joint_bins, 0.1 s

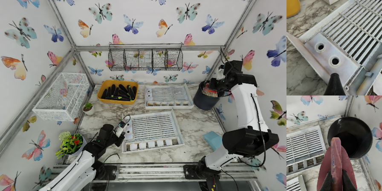R joints -12 99 112 -63 3 2, 429 -409 303, 60 -19 -77, -28 -96 1, 17. L joints -24 45 16 -15 11 11, 213 175 71, 56 -46 -69, -63 -77 0, 0. Camera -53 42 802, 63 0 -77, -1 -100 0

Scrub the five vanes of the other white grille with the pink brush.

135 120 120 127 131 132 0 127 128 128 128 127 127 0
